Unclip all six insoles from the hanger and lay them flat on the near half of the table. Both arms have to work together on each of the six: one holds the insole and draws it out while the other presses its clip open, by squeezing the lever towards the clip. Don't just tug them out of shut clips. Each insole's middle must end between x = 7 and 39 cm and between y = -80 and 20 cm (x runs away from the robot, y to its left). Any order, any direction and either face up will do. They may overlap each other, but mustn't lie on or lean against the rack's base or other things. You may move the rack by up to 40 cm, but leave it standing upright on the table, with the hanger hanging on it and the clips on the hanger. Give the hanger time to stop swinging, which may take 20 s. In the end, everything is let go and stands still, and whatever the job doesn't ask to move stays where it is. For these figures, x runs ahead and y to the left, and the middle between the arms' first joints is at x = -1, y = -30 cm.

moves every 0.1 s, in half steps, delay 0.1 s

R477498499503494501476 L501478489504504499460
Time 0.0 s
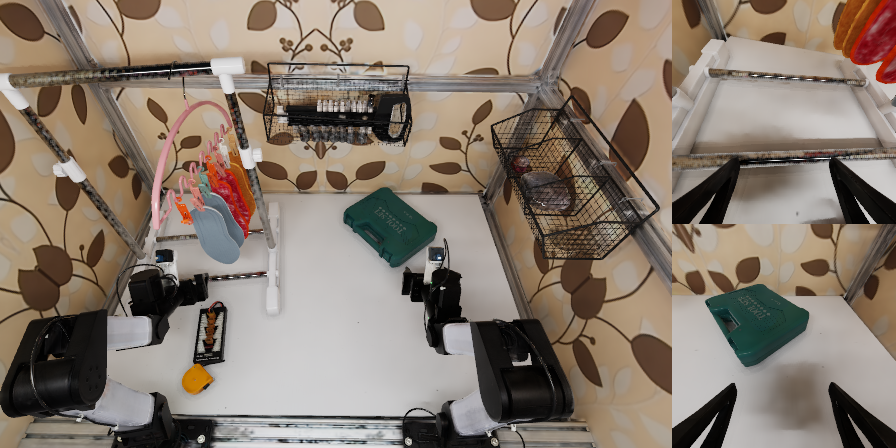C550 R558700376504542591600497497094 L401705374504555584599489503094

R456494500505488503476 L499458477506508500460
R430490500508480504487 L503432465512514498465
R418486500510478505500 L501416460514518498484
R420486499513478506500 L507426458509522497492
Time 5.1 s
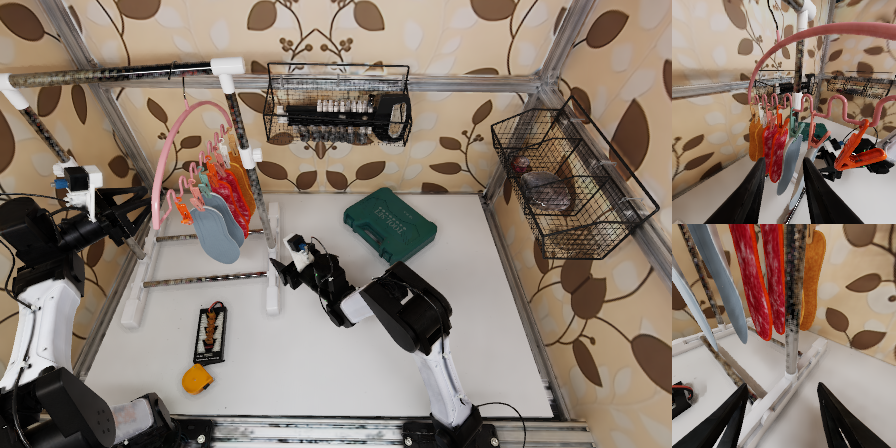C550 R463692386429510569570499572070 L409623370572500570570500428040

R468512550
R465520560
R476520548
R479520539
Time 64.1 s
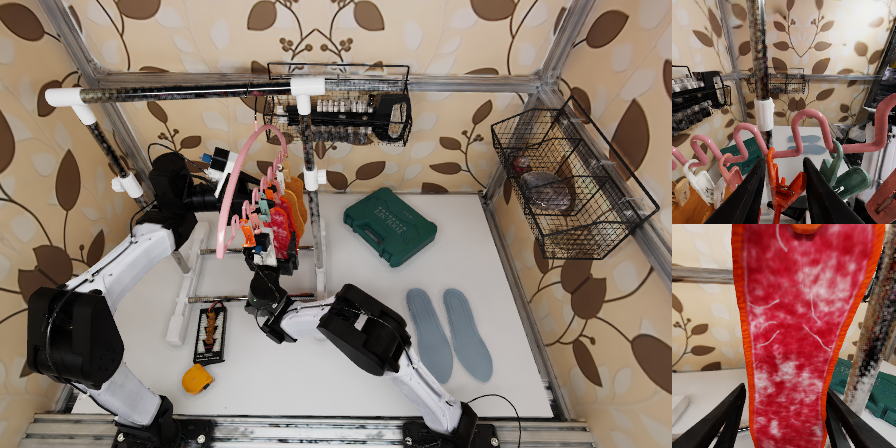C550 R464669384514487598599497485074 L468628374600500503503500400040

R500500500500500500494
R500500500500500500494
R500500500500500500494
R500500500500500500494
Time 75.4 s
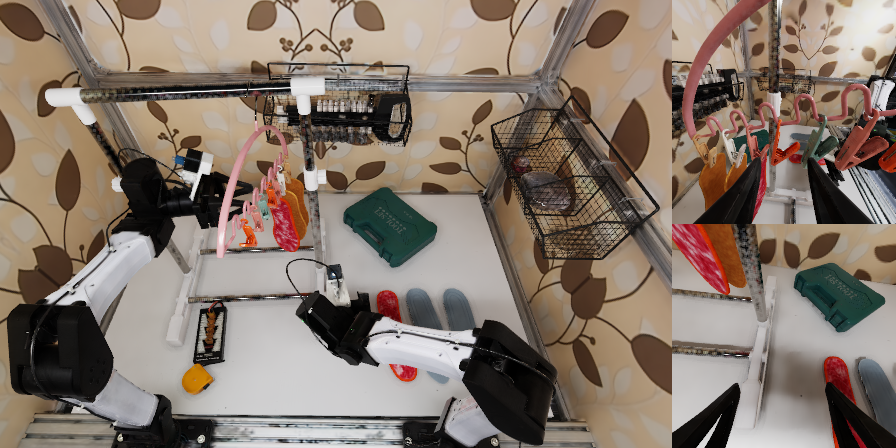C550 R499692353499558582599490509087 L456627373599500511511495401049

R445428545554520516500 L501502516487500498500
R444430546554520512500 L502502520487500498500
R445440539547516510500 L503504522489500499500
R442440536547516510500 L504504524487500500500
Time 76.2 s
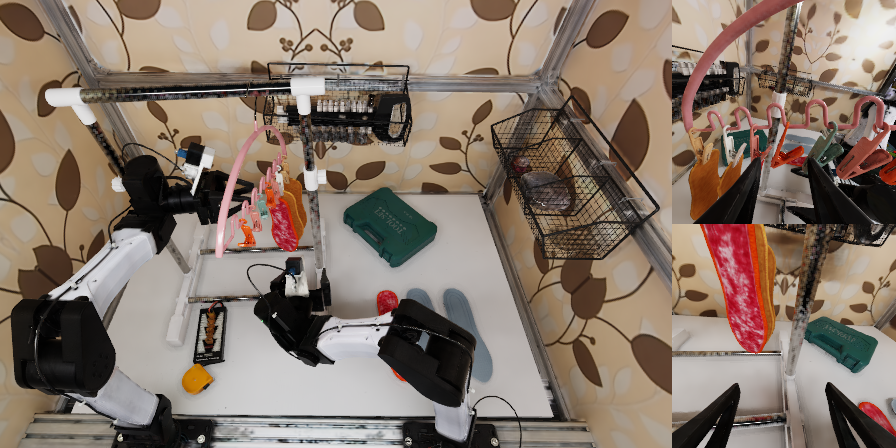C550 R480683366508521598599490495087 L456627375599500511511483402049

R447438526544514511500 L506504523487500498500
R449438525542514512500 L506506523485500499500
R458434525542514512500 L506506523487500498500
R458434525540512514500 L506504523489500499500
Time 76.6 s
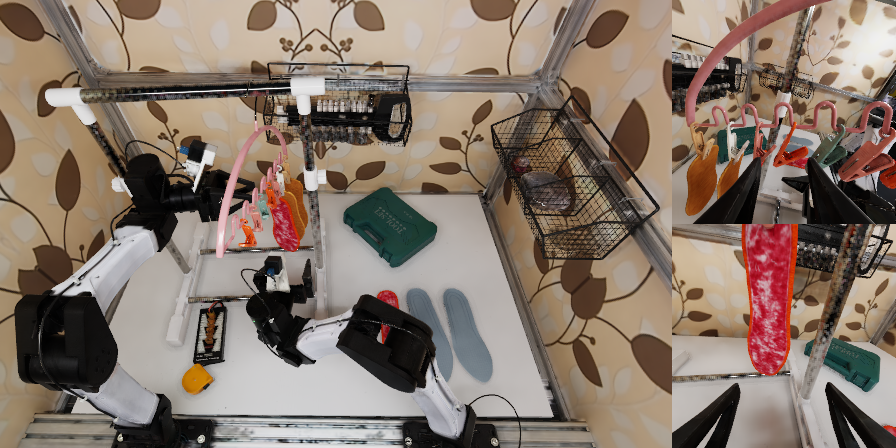C550 R470679372512502599599490488087 L456627377599500511511476403049

R481450525529510511500 L506504523489500499500
R502458525520508510500 L508504523489500499500
R510462524514506510500 L507506521487498500500
R511474526511504509500 L507510521487498500500
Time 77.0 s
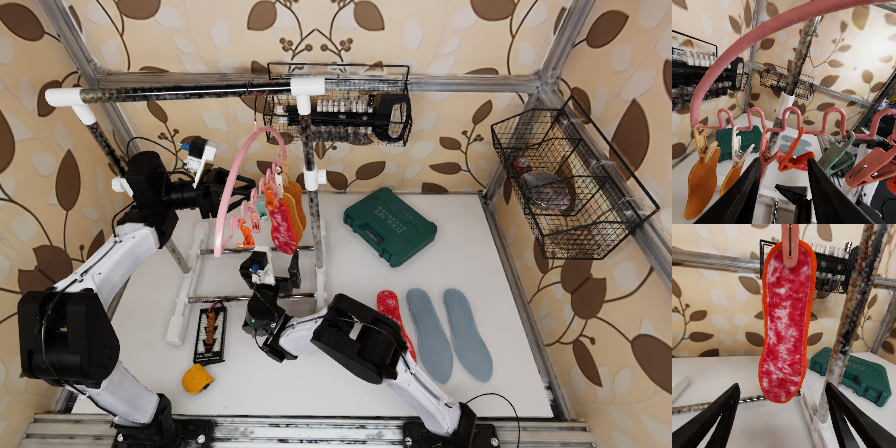C550 R465674376517490598598493482087 L457627378599500511510473404049

R504490518508500506500 L506510519489500499500
R498498507506498504500 L506510525491500499500
R494498500503496503500 L507510529491500499500
R493494498504496505500 L509506533
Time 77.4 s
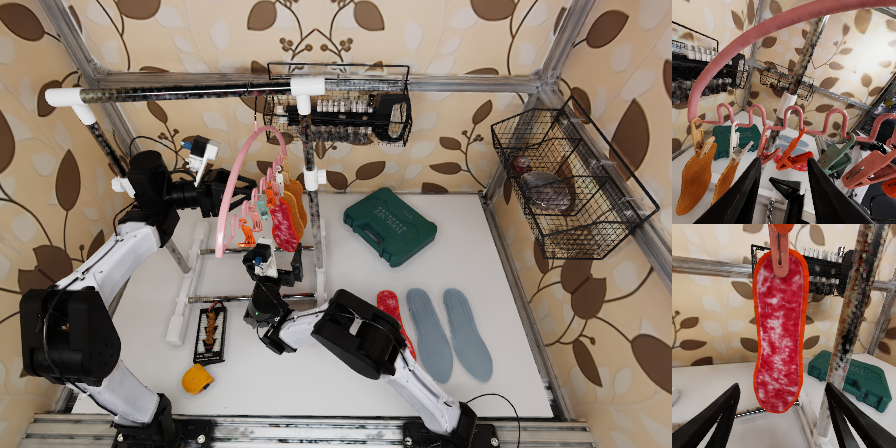C550 R466673379520488597598495479087 L457628379599500511510468406049

R493494498504496505500 L508502531
R493494498504496505500 L507500529498500501500
R495494497504496505500 L508502523
R497496499504496505500 L506504519
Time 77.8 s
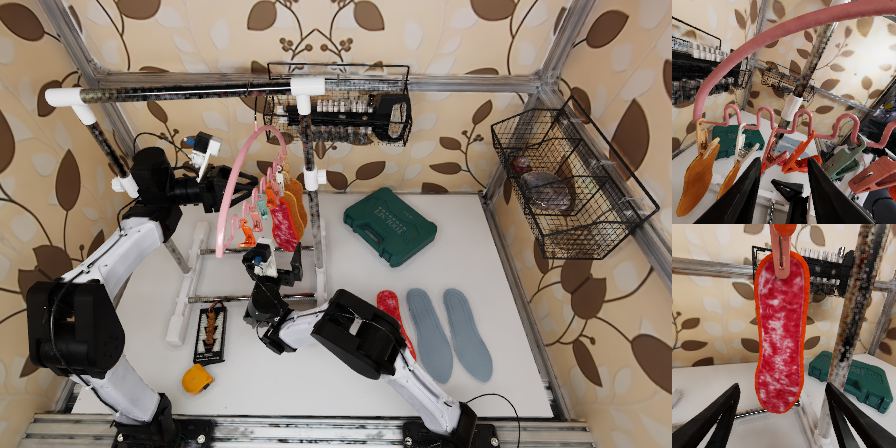C550 R466672379519488597598495480087 L457627382599500511510466406049

L505510515
L505512515
L505510515
R502504499 L505510515
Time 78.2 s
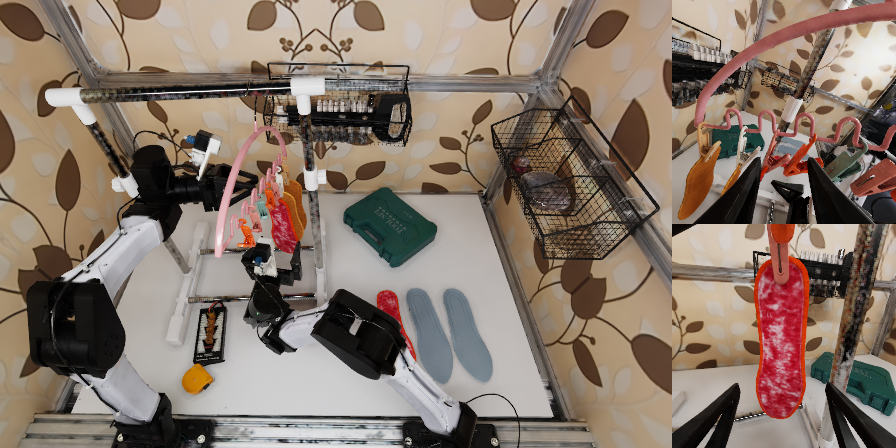C550 R466671379518486597598497481087 L457627382599500510510466407049

R502504499 L504510513
R502506499 L503506509
R500506500 L501502504
R500506500
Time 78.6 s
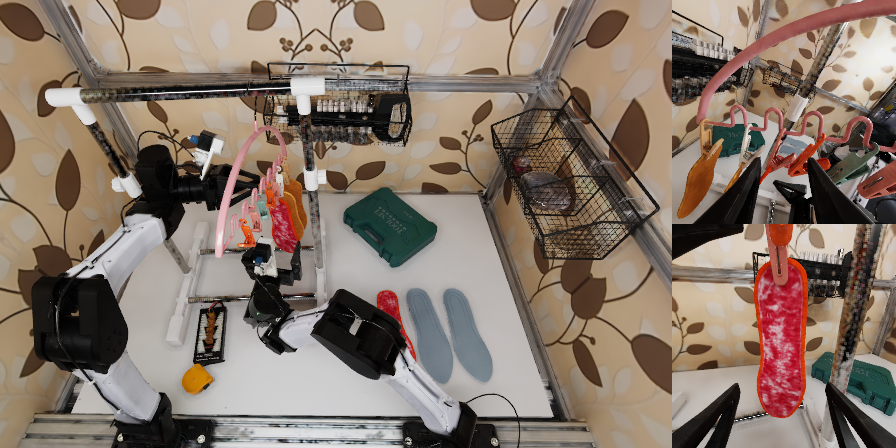C550 R466671379518486597598498482087 L458629384599501511510464407049

R502506499
R502504499
R502504499
hold
hold
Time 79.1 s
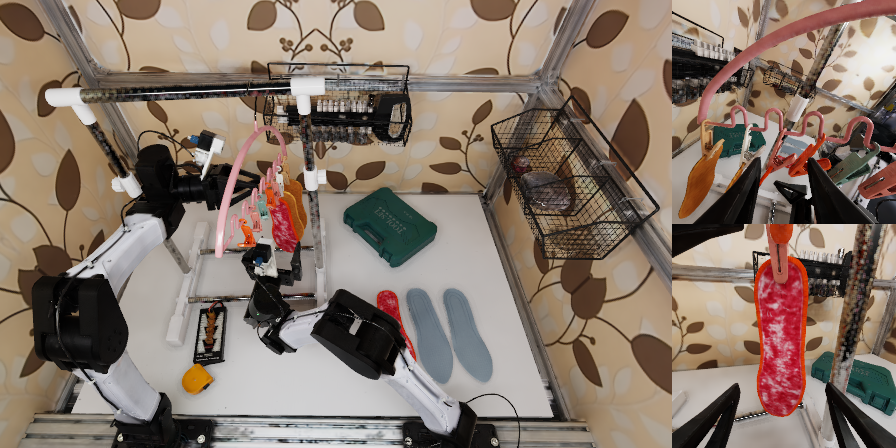C550 R466672379518486597598498482087 L458629384599501511510465407049

hold
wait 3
R501500508 L508500504502506499494
R501502515500502500500 L515500508502512499494
R500502525 L530502509502514499493
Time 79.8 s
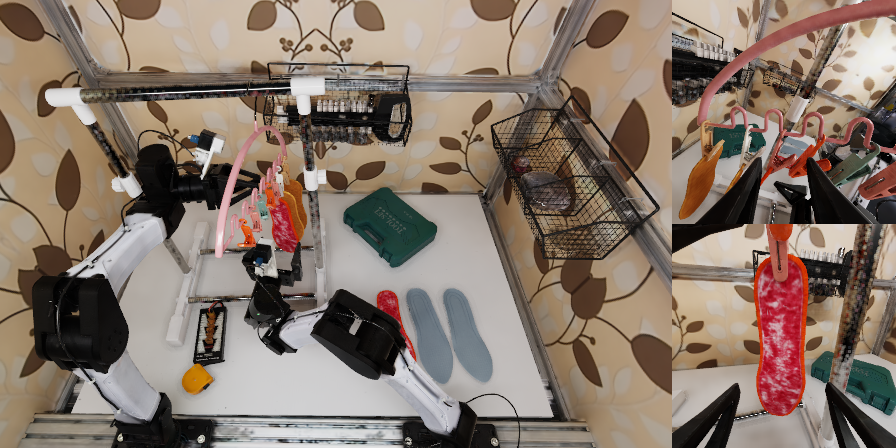C550 R466672379518486597598498482087 L458628385599500510510465407045

R499504536499504498500 L539506504497514499500
R499498540 L533504491502510499500
R497494541500504500500 L522498484508506499500
R499492540 L514498485521502501500
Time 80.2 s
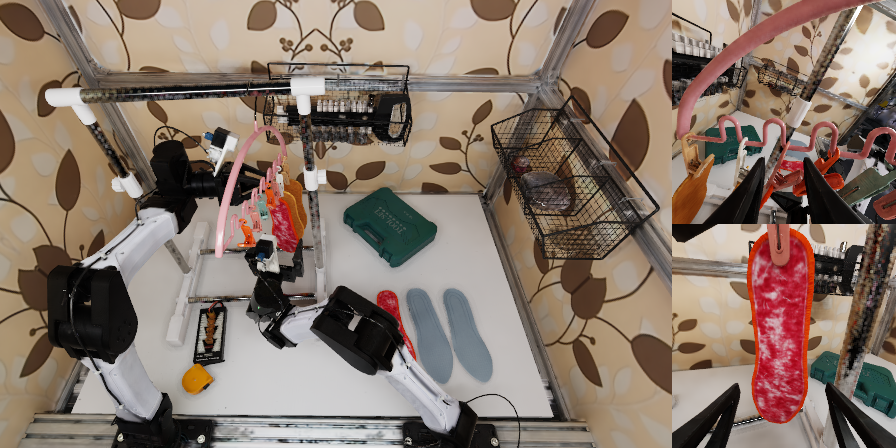C550 R467674384520487597598497479087 L464629386600500505504465406041

R496494539 L514502485532502500500
R497494528 L511502484528502501500
R496496527 L511506488528500501500
R495494523 L508510491525498500500
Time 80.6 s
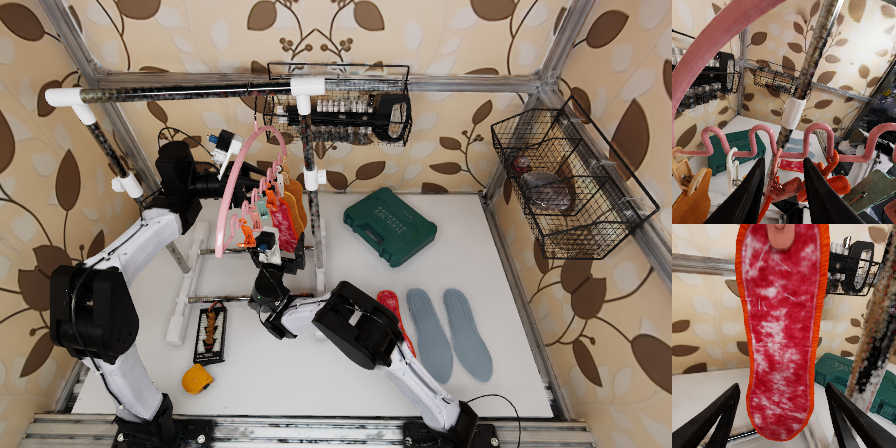C550 R467674389521487597598496478087 L467629384600500502502477403041

R495492525 L508512493525498500500
R497492522 L508512493521498501500
R499492521 L507508496525500500500
R499492521 L506510498525500500500
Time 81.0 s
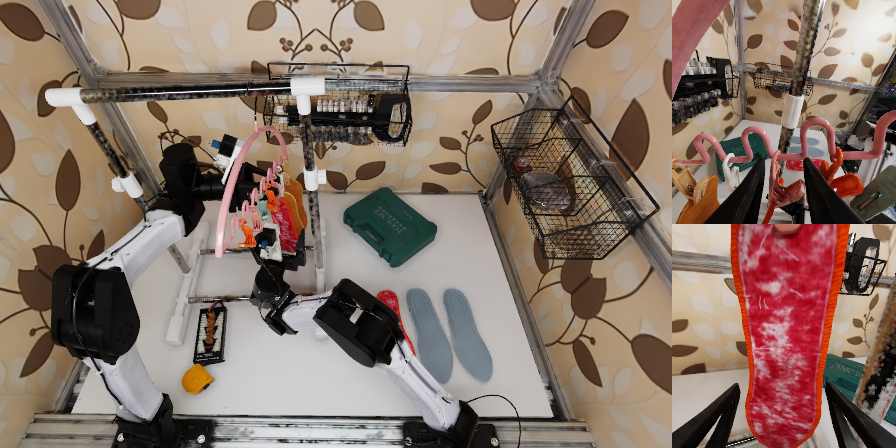C550 R468674392521487597598496479087 L468630384600500503503488401041

R499492521 L504512501523500501500
R497490518 L503514501515498501500
R496490512 L501514502509498501500
R494490508 L501514502
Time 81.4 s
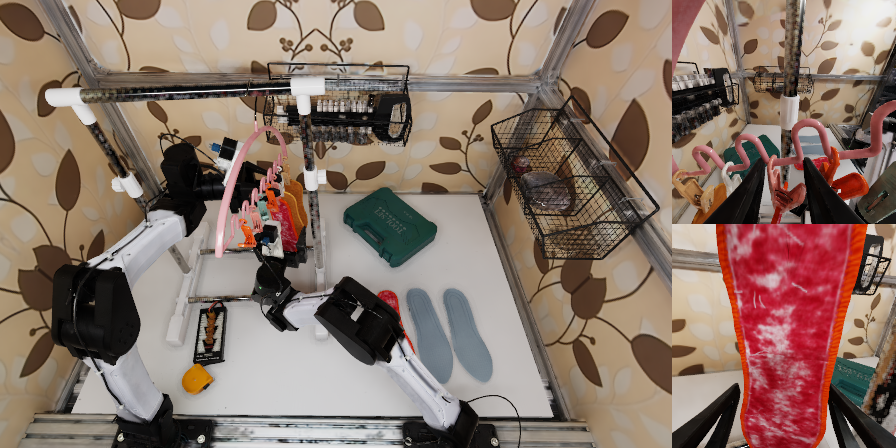C550 R468674394521487597598496479087 L469630384600500503503500400041

R494490506 L501514502
R496490506 L500514500
R497492503 L500514500
R499496503 L500514500
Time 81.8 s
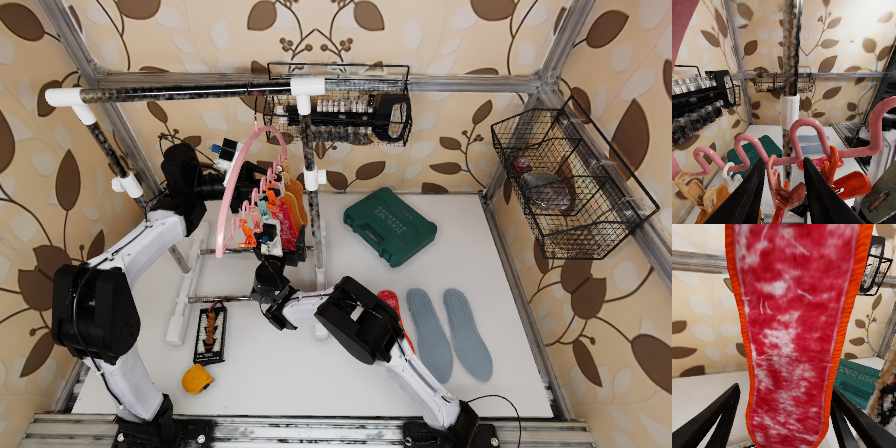C550 R468673394520487597598496479087 L469630384600500503503502400041

L500508500
L500504500
hold
hold
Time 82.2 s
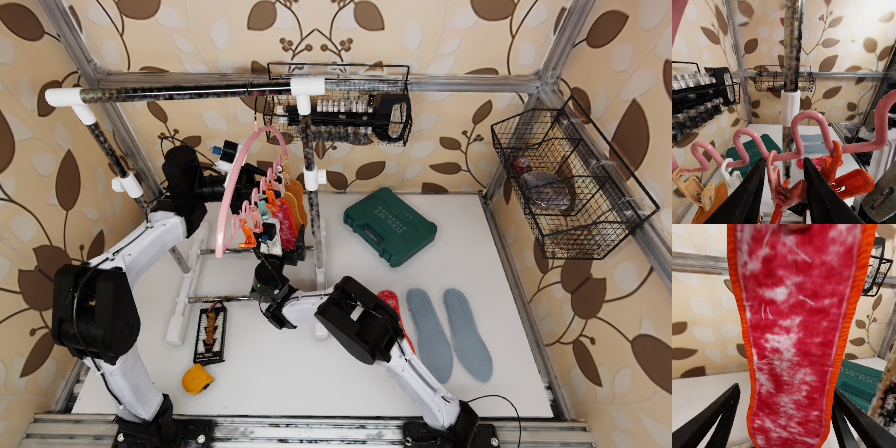C550 R467673394520487597598497479087 L469631384600500503503501400041

R500500500501502502495
R501500502501502502495
R500500500500502500494
R504500499500502500494
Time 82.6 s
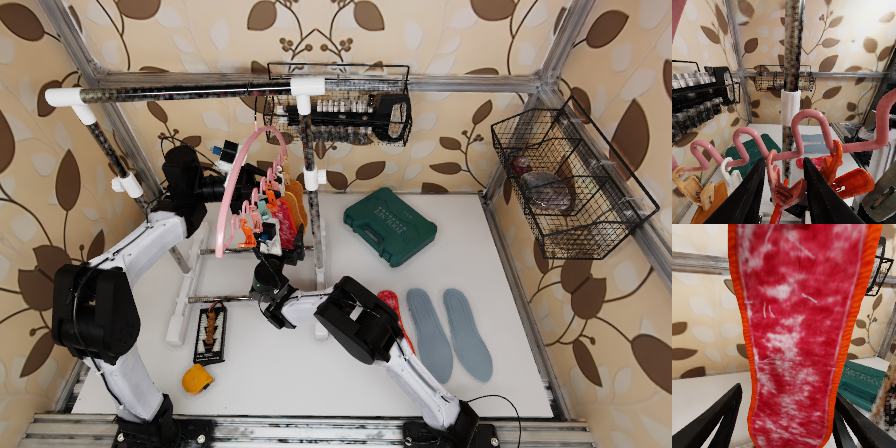C550 R467673395520487597598497479082 L469632384600500503503501400041

R504498499500502500494
R504498499500502500494
R504500499500502500494
R504498499500502500494
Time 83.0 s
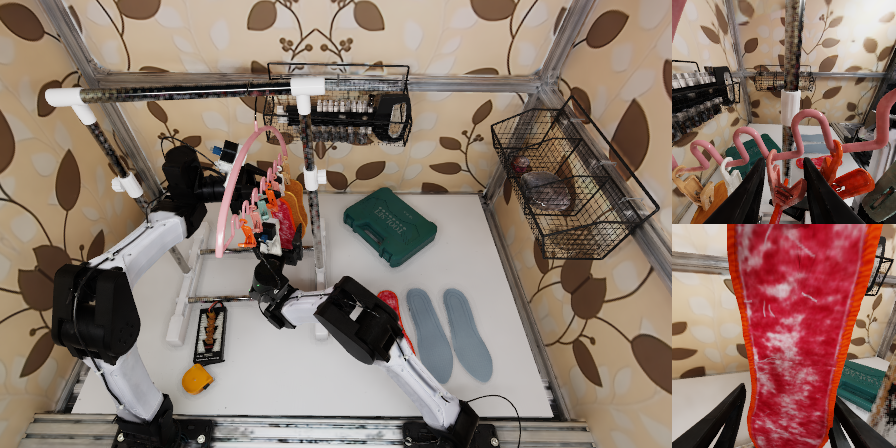C550 R467673395521487597598497479074 L469632384600500503503501400041

R502498499500500500494
R502498499500500500494
R502498499500500500494
R502498499500500500494
